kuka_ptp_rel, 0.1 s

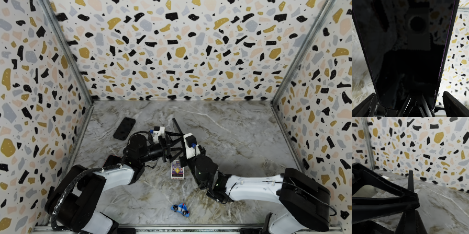R joints 61 91 41 45 39 -1, 303 17 225, 93 35 -5, 36 -93 8, 9. L joints -27 87 32 50 42 -91, 299 28 217, 36 -93 -4, 7 -1 100, 86. Camera -138 62 889, 65 -1 -76, 0 -100 1

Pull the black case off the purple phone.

R: PTP_REL {A1 0.00, A2 0.07, A3 -0.05, A4 0.02, A5 -0.02, A6 0.07}
R: GRIP(0.0)
L: PTP_REL {A1 0.00, A2 -0.06, A3 0.03, A4 -0.21, A5 -0.05, A6 0.03}
L: GRIP(85.4)
